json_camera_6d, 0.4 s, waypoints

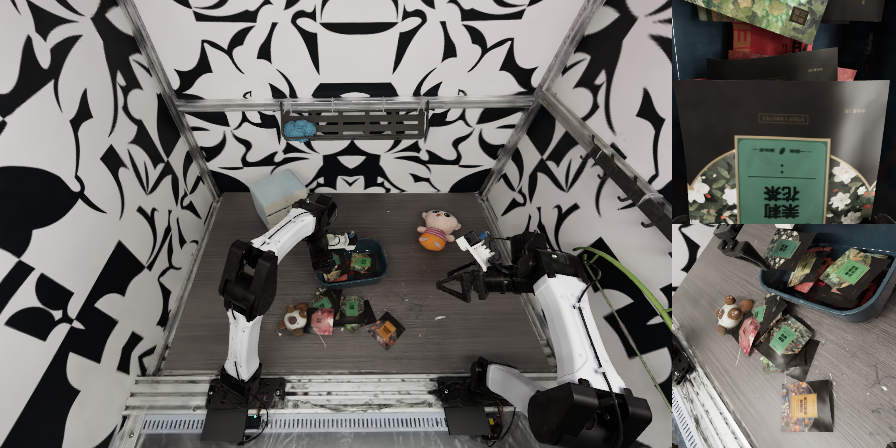R 275 138 701, -78 13 61, 60 -12 79, 87. L -35 117 916, 17 61 77, 19 75 -64, 77. Camera 883, 0 -63 -78
{"right": {"position": [0.275, 0.138, 0.701], "rotation": [-0.177, -0.984, -0.013, 0.598, -0.118, 0.793], "gripper": 0.087}, "left": {"position": [-0.035, 0.117, 0.916], "rotation": [0.968, -0.252, -0.012, 0.187, 0.749, -0.636], "gripper": 0.077}}

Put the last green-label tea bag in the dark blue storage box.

{"right": {"position": [0.275, 0.138, 0.701], "rotation": [-0.177, -0.984, -0.013, 0.598, -0.118, 0.793], "gripper": 0.088}, "left": {"position": [-0.024, 0.126, 0.934], "rotation": [0.961, -0.268, -0.066, 0.170, 0.764, -0.623], "gripper": 0.076}}
